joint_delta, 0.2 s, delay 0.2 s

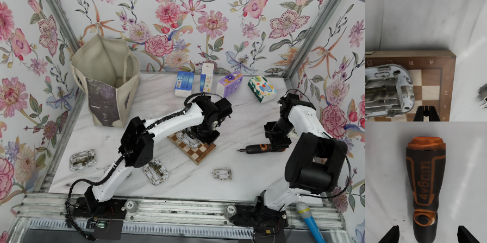R joints -14 93 67 -63 0 67, 276 -371 83, 2 0 -100, -99 -15 -2, 61. L joints -55 135 127 -76 1 -12, 272 -91 84, 5 -7 -100, -68 -73 2, 7. Camera -150 -14 859, 55 2 -83, 4 -100 0

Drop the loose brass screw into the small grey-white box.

R500500500500500500501 L333471397630485523499
